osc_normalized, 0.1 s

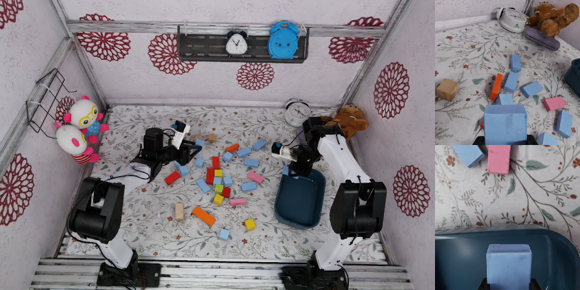R 338 -253 129, 5 21 -98, 91 -41 -4, 28. L 415 104 160, 52 -78 -36, -72 -62 31, 28. Camera -146 18 981, 57 1 -82, 2 -100 1

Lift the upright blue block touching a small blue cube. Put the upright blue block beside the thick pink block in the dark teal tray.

[-0.016, -0.011, -0.035, 0.002, -0.019, 0.017, 0.51, -0.027, -0.042, 0.041, -0.062, -0.025, -0.046, 0.52]
